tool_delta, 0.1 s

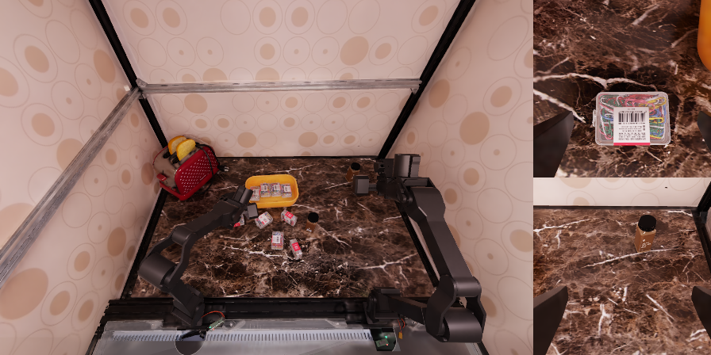R 363 591 477, 1 65 76, 100 -1 -1, 86. L -139 804 471, -13 85 51, 97 1 24, 83. Camera 876, 0 77 64, 100 1 0

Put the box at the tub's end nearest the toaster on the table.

R500500500500500500500 L505506500499500501499
